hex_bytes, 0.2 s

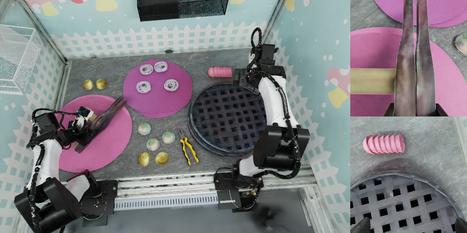R 290 700 534, 6 83 55, 99 0 -10, 93. L -368 796 359, 41 70 59, 83 -2 -56, 39. Camera 899, -2 89 46, 100 2 0

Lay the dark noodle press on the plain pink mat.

80080080080080080000070E61675897280D6DBC29
